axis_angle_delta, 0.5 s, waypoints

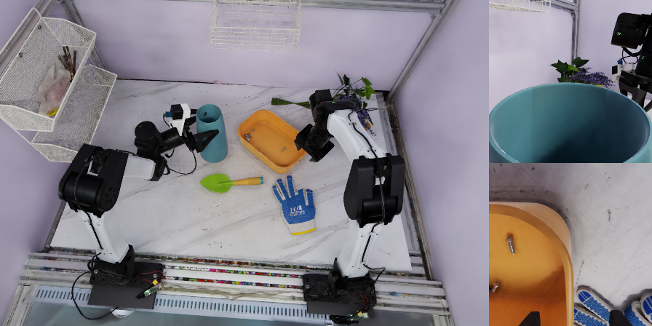R 394 -211 98, 10 13 -99, -64 -75 -16, 45. L 415 99 205, 48 -87 11, -88 -48 2, 79. Camera -116 -36 915, 49 2 -87, 7 -100 1

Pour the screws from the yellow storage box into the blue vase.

right position: 0.6 0.9 -4.6; rotation: 0.27 -0.52 0.81 0.6; gripper: 4.6
left gripper: 6.0
